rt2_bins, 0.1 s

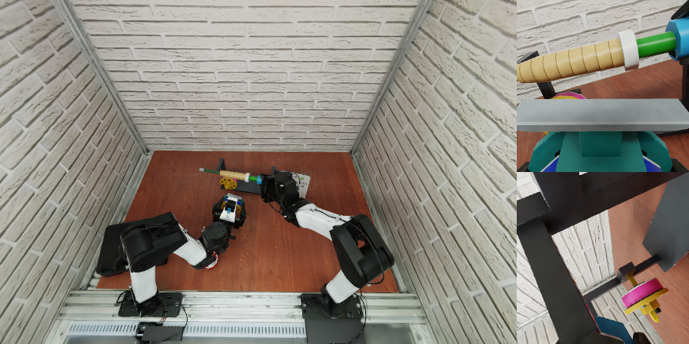R 412 -69 177, 78 49 -38, -49 11 -87, 40. L 333 44 136, 98 -19 -5, -19 -96 -21, 79. Camera -112 -58 881, 63 0 -78, 1 -100 0

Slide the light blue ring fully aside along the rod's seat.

0 128 128 128 128 127 128 164 128 128 128 128 128 128 67
